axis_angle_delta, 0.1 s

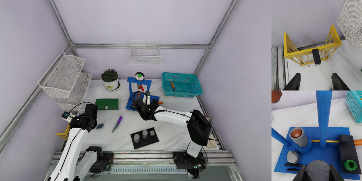R 351 -21 144, 81 -8 -58, -15 -99 -7, 36. L 159 422 200, 24 74 -62, 96 -29 3, 49. Camera -117 57 869, 63 -1 -77, -1 -100 0

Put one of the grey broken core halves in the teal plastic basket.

right position: -0.9 -3.5 2.4; rotation: -0.44 0.54 -0.72 2.6; gripper: 3.0
left position: 1.4 -0.5 1.3; rotation: 0.29 -0.17 -0.94 8.4; gripper: 5.0
